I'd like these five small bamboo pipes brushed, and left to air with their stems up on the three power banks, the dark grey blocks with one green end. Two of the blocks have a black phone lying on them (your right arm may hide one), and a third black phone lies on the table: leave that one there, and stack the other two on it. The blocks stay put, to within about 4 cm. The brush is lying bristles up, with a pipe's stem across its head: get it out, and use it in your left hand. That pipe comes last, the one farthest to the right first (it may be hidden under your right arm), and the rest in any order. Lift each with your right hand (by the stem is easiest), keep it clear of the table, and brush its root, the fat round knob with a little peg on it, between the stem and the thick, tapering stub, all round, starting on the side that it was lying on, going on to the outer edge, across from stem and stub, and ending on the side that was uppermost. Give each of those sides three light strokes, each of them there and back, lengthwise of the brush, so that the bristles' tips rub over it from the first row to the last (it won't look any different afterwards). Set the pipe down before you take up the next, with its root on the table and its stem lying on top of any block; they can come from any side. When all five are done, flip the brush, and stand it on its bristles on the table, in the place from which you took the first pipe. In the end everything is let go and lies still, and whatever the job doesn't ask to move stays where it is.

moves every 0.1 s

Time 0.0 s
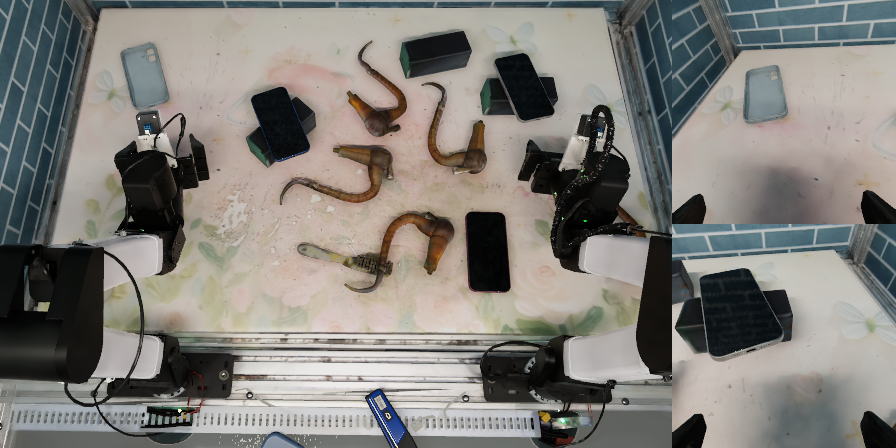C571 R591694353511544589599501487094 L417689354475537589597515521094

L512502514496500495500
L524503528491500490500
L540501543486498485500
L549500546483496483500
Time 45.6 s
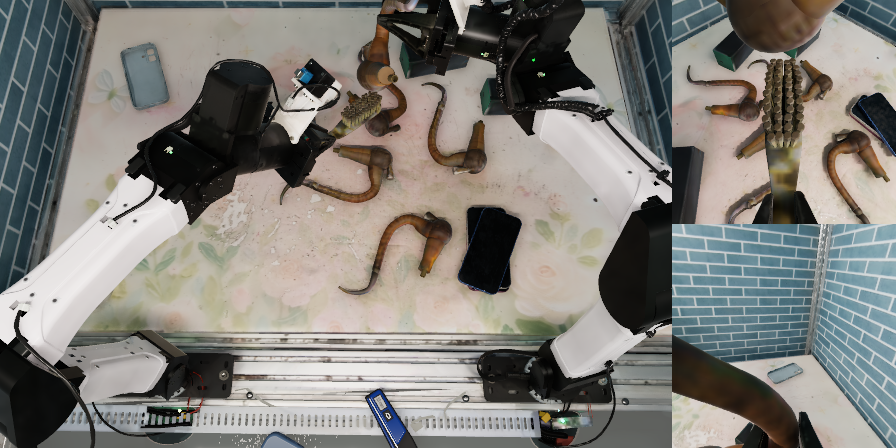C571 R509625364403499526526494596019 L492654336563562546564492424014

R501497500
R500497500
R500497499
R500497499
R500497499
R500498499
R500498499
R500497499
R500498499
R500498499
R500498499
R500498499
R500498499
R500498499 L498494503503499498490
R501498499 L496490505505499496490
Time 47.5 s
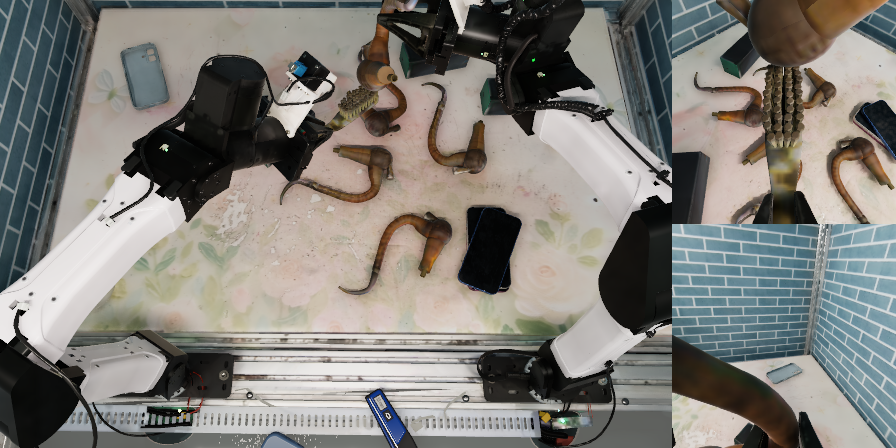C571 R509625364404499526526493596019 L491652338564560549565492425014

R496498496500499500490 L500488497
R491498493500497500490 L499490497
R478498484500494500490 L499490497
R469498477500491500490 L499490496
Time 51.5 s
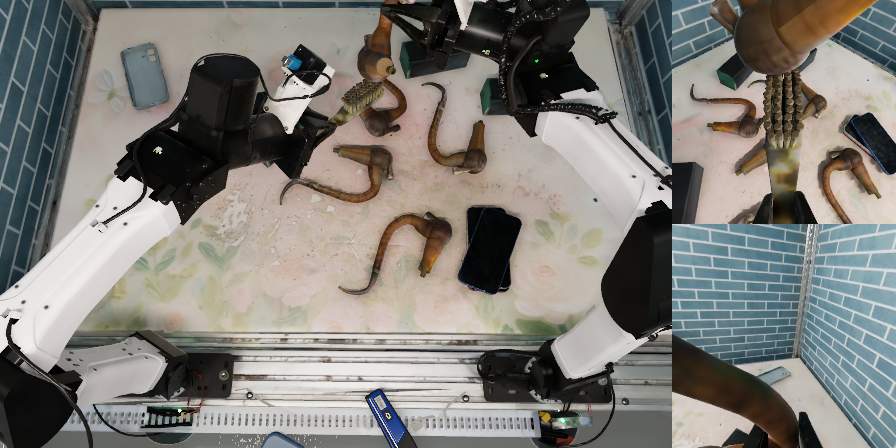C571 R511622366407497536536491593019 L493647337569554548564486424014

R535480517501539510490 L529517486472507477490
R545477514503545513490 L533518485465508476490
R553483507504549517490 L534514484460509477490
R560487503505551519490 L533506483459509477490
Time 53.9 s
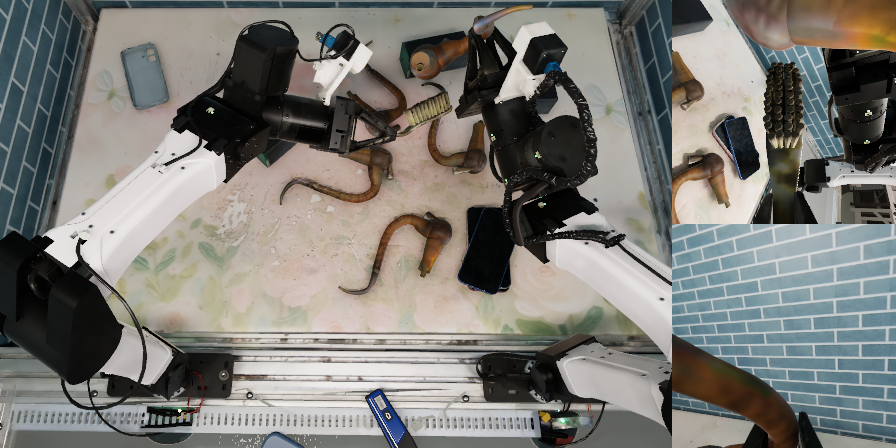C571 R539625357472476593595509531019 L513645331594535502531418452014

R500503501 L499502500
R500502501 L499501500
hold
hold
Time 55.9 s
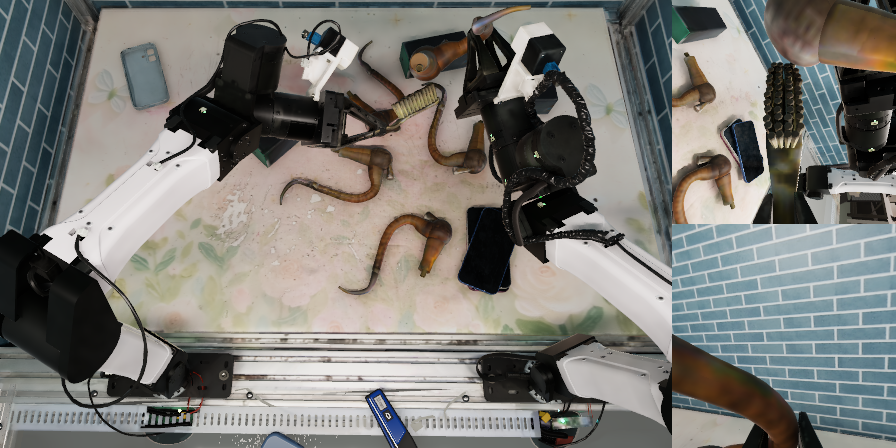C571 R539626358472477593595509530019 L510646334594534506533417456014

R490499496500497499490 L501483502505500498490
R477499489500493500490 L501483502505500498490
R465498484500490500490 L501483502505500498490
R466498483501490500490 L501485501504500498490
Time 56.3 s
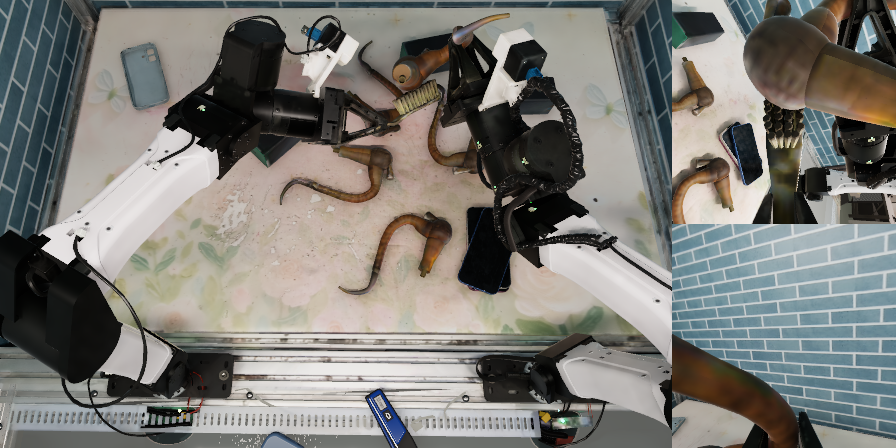C571 R531626355465478591592509538019 L510645335594533506532417454014

R473497486501492500490 L500490500503500499490
R493498496501498500490 L500492501503500499490
R507498503500501500490 L500493502503500499490
R523498511500506499490 L500494503503499499490
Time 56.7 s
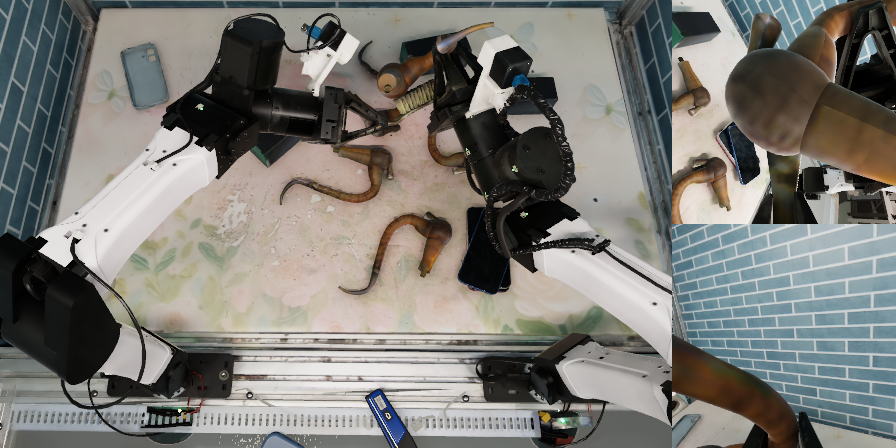C571 R528626353463477590591509540019 L510643334594533506532417454014

R534499516500509499490 L500495503
R535500516500510499490 L499496503
R529499512500508499490 L499498503
R508499503500502499490 L499499503
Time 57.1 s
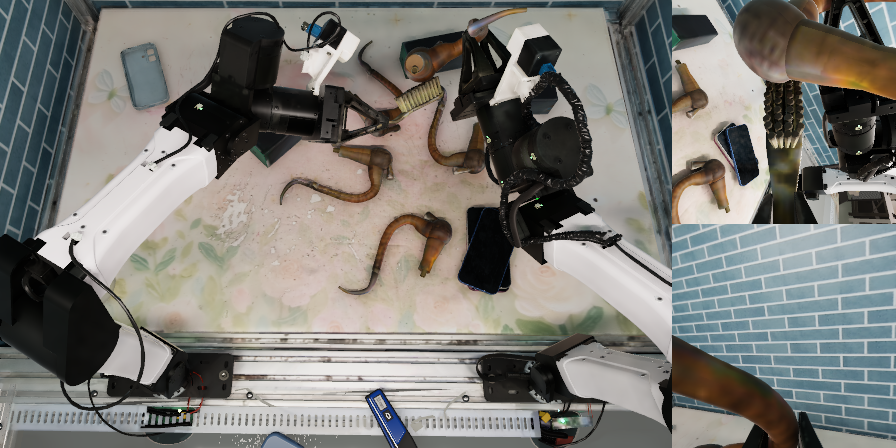C571 R538625357471477593594510532019 L510642334594532506531417453014

R494499497500498499490 L499499503
R478500490500493499490 L499500503
R466500484500490498490 L499500503
R463500483500489498490 L499500503
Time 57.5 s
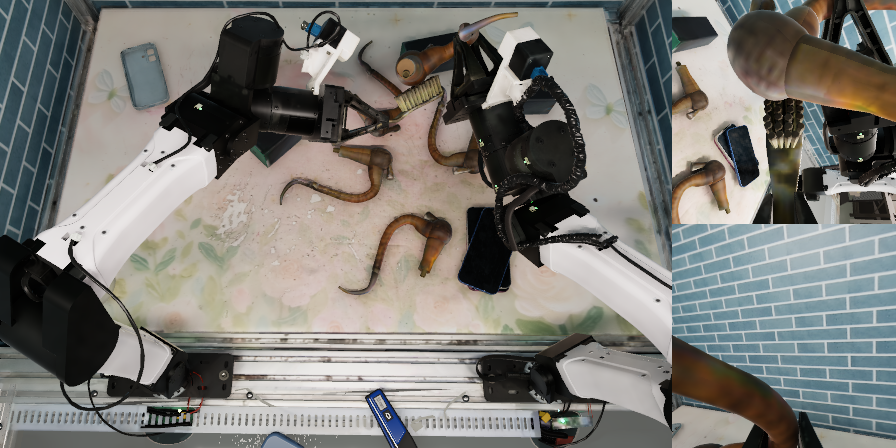C571 R533625355468477592593511536019 L510642334595532506531418453014

R469501484500490498490 L499500503
R489500494500496498490 L499501502
R503501502500500498490 L499501502
R519501509500504498490 L499501502
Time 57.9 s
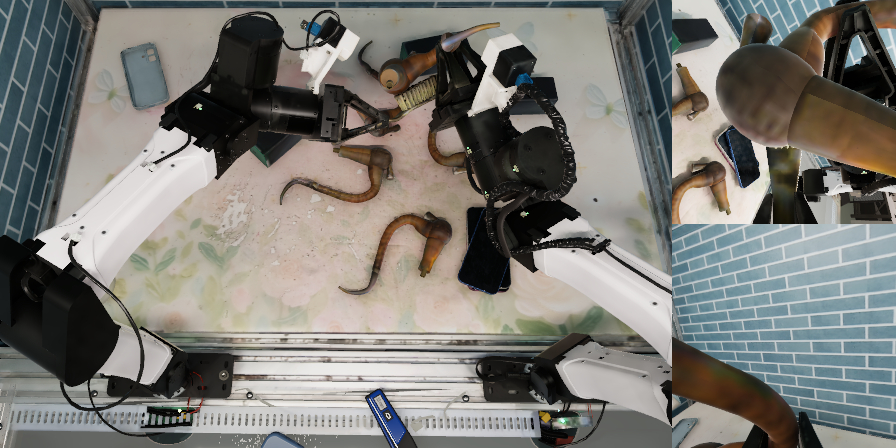C571 R529625353464476590591511539019 L510642335595532507531418452014

R531501515500508498490 L499501502
R535502516499509498490 L499501502
R530502513499508498490 L499502501
R509503504499502497490 L499502500
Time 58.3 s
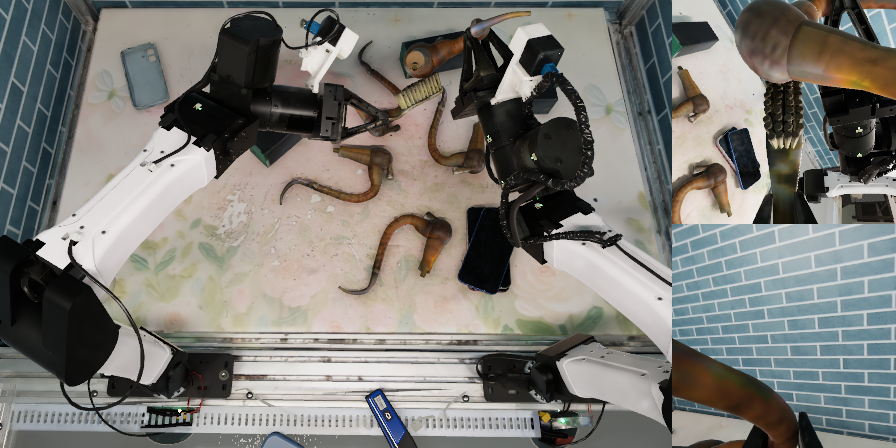C571 R538625357472476593594511531019 L510642335595532507531418452014

R494503498499498497490 L499502500
R477503490499493497490 L499502500
R465503485499490497490
R463503483499489497490
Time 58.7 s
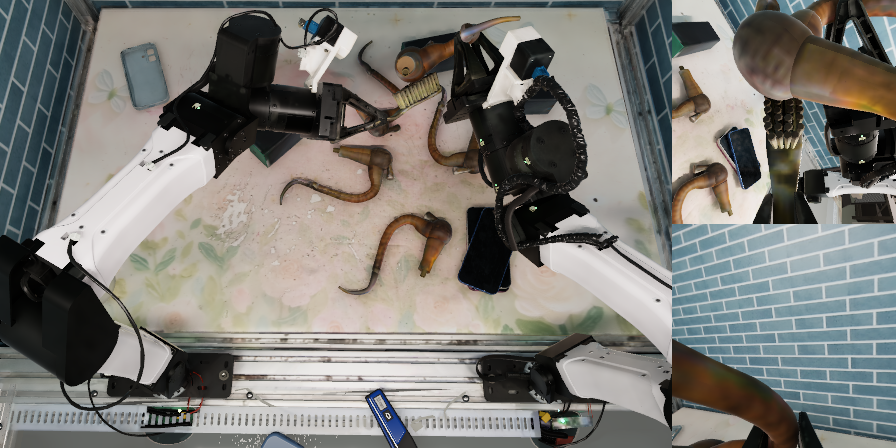C571 R533625355468476592593511536019 L510642335594532507531418452014

R468503485499490497490
R489503495499496498490
R503503502499500498490
R519503510499504498490
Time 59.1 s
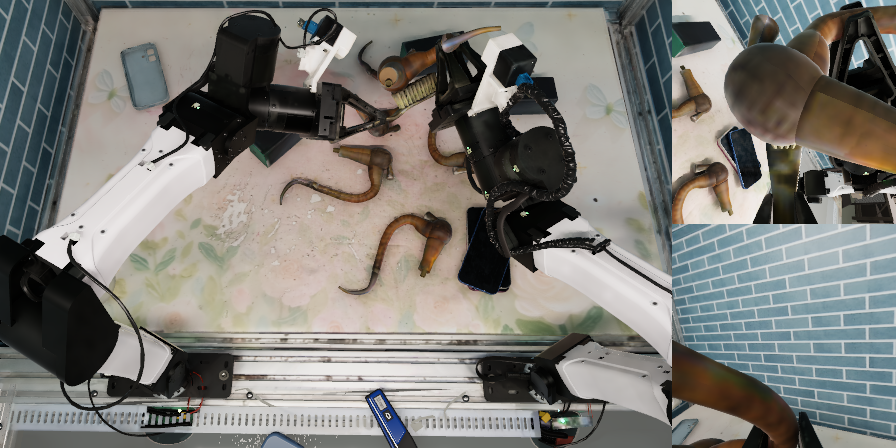C571 R529625353464476590591511539019 L510642335594532508532418452014

R531502515499508498490
R535503516499509498490
R529503513499508498490
R516502506499504498490 L503504493
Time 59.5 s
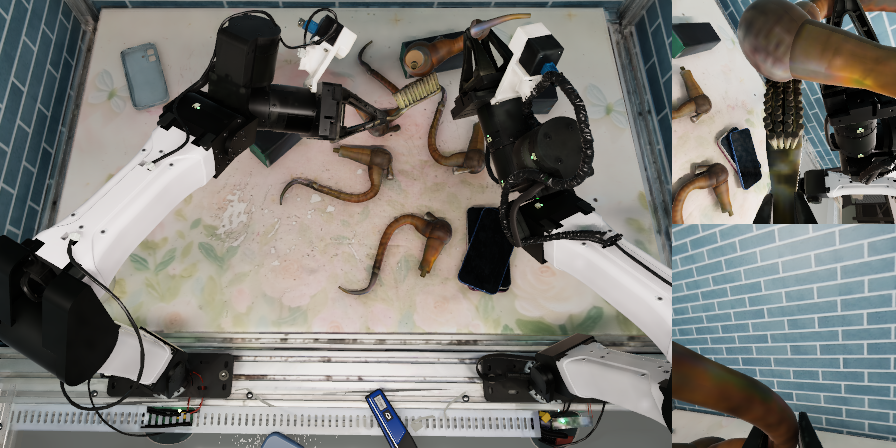C571 R538625357472476593594511531019 L510642335594532508532418452014

R508502503499502498490 L504509487
R505501507499501497490 L496512479
R505500511499501496490 L487514471499500501490
R511504525496504492490 L472516476504496504490
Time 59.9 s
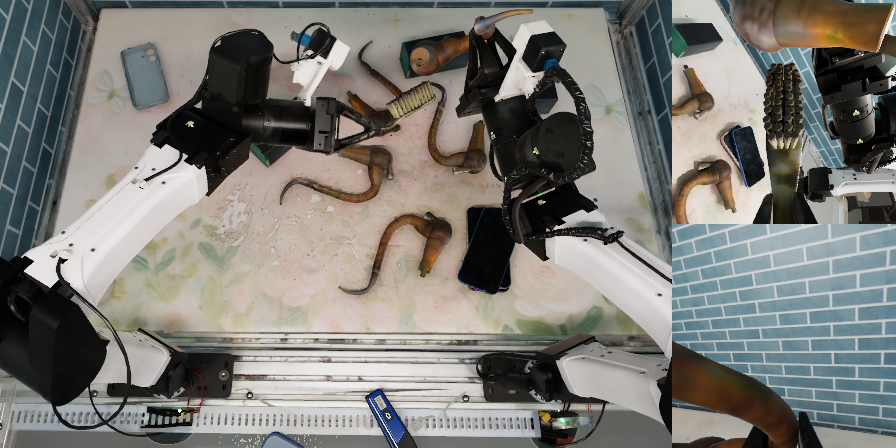C571 R541627360474480594596509528019 L507643331594532511533420450014

R514507536493506488490 L459519485510491507490
R524519549486510479490 L444525504519484513490
R532533556479513472490 L436530516525479519490
R541548556473514467490 L429534521528476526490
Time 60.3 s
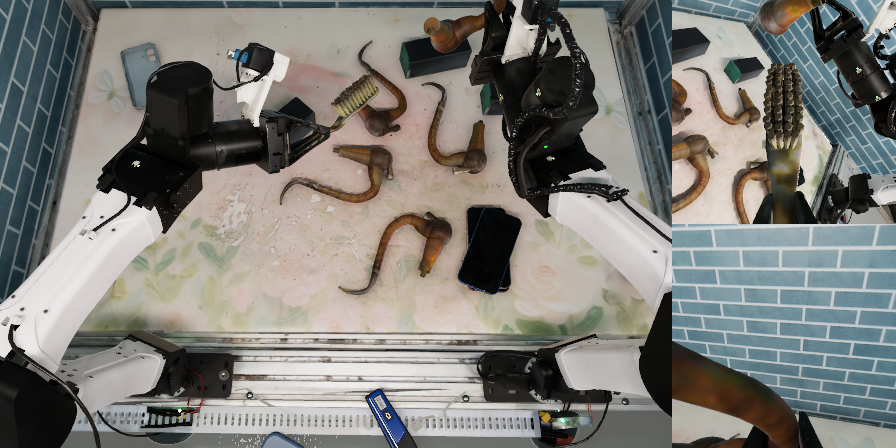C571 R549633376484498599599494516019 L488645334586535537551437441014

R547560552468514464490 L425538521528474531490
R556567541464512463490 L423539516525475534490
R561568532462511464490 L422539512522475536490
R566566519461508465490 L435535507516480532490
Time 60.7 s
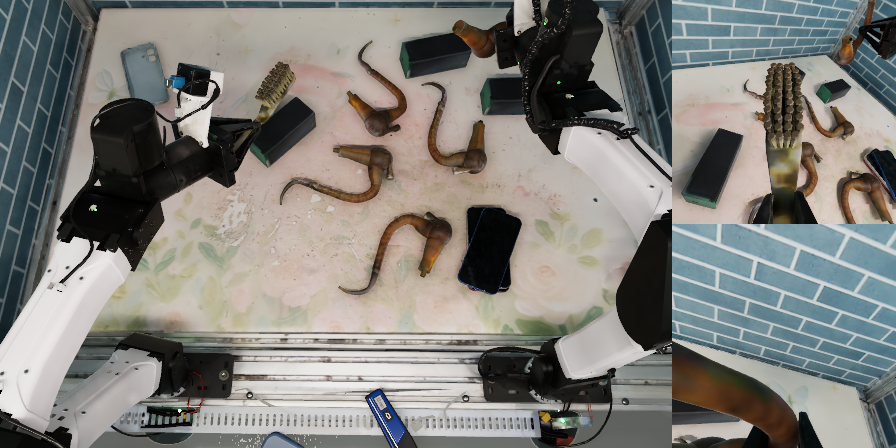C571 R567651391503534594593465509019 L462651339558540571581474448014

R567564510459506466490 L448531503511485528490
R569563498457503469490 L471524501505492519490
R569561489455501471490 L488520500500497511490
R569559476453498474490 L499517499497500506490
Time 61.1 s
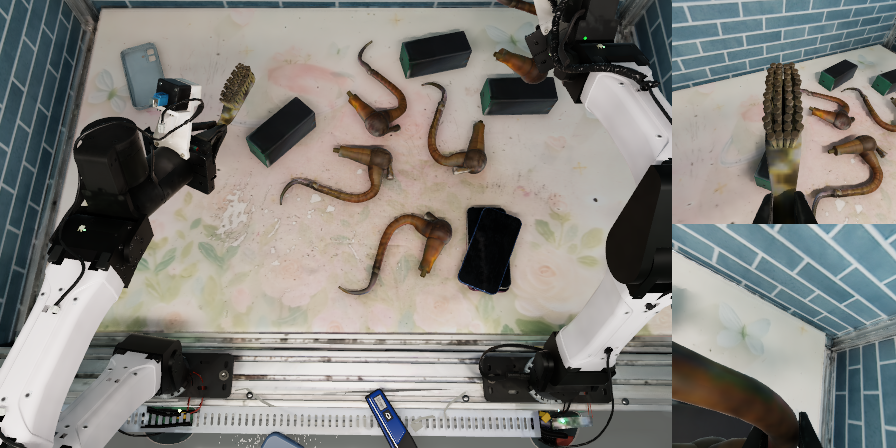C571 R589669395523564573581446522019 L452654341542542581590495456014

R567557468452496477490 L502517497496502503490
R557554462455495482490 L504517497496502502490
R547551461459494486490 L505516496495502501490
R528548466470495491490 L504515497495502500490
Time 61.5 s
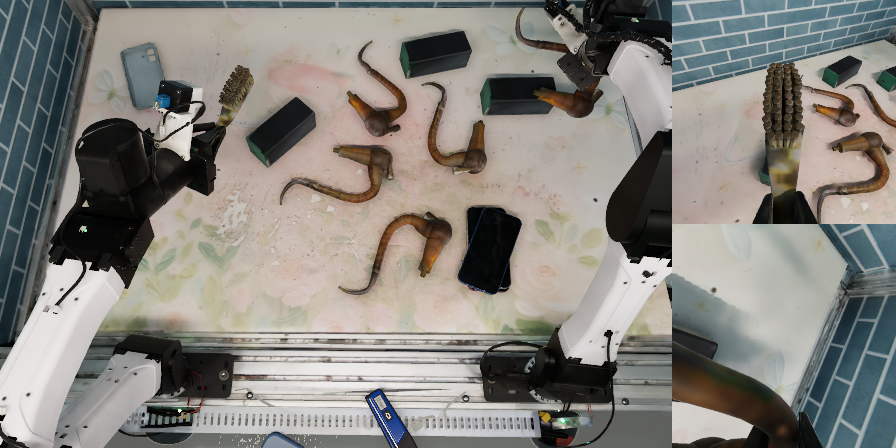C571 R607684388534582545571446544019 L451655341541543581590497456014

R515544474479495495490 L503512498496501500490
R506537482487497497490 L503510498496501500490
R502535486491498499490 L503507498
R502531490493499499490 L502503498
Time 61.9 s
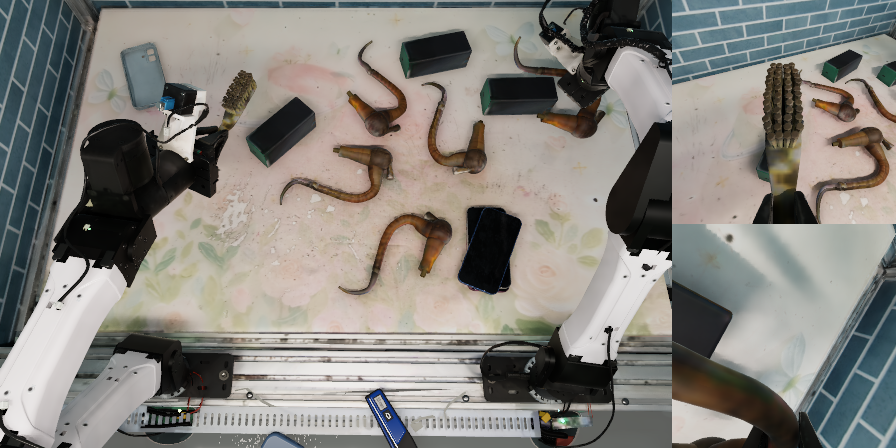C571 R610693384535586537569449552019 L452657340541545580590496456014

R503526492495499499490 L501502498
R503520494496499499490 L501502498
R502517493496499499490
R502514493496499500490
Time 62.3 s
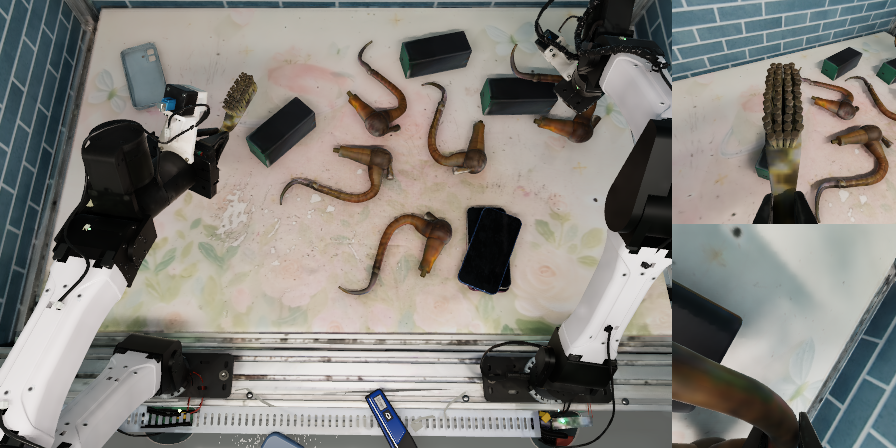C571 R610696384535586538568449552019 L452658340541546579590496456014

R502513492495500500490
R502512491495500500490
R501512491495500500490
R501512491495500500490
R501512491495500500490
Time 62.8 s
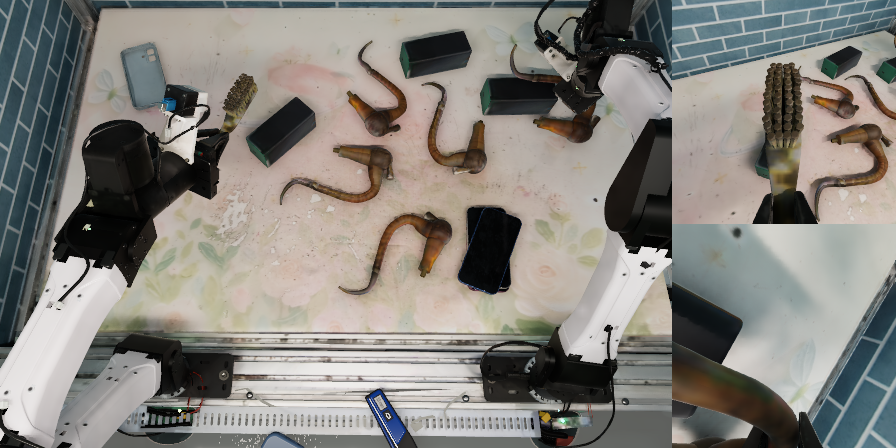C571 R610697384535586537568449552019 L452658340541546579590496456014

R501511491495500500490
R500508493496499500490
R500505494496500500490
R500505494496500500490
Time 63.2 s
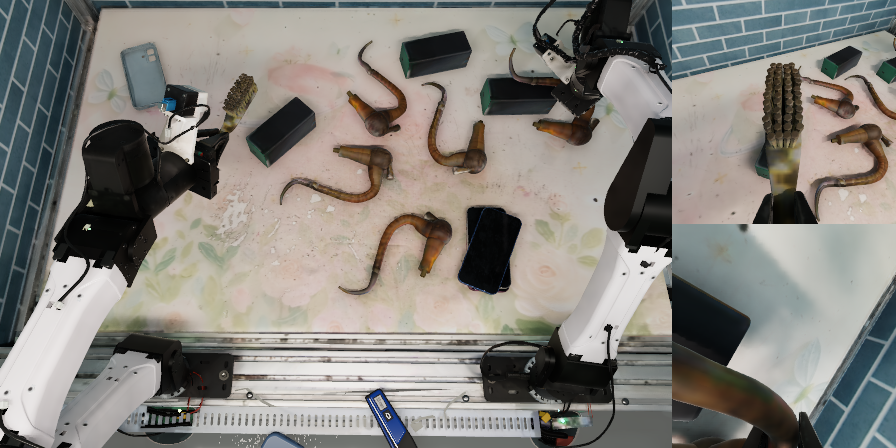C571 R610698384535586537568449553019 L452658340541546579590496456014

R500505494497500500490
R500505495
R500505495
R500505495
R500504496498500500522
R500504496498500501522
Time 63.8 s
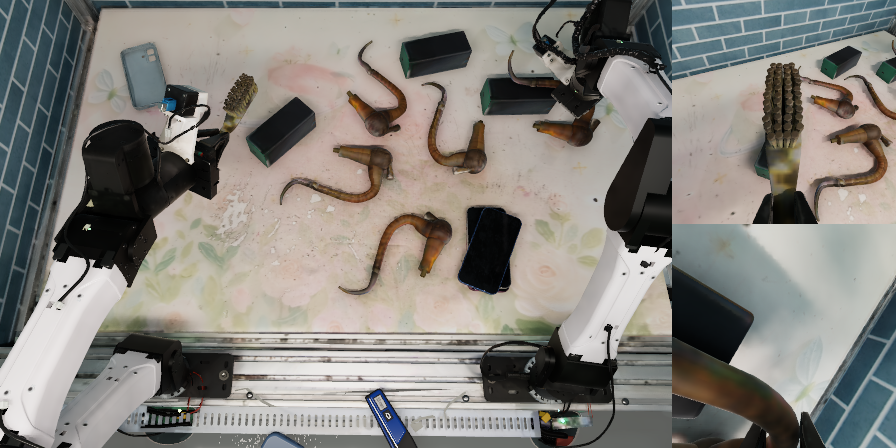C571 R610699382536587535568451555030 L452658340541546579590496456014

R500504496498500501518
R500498502
R500494506
R500493506503500500500
R497485503503500500500
R494477500503500500500
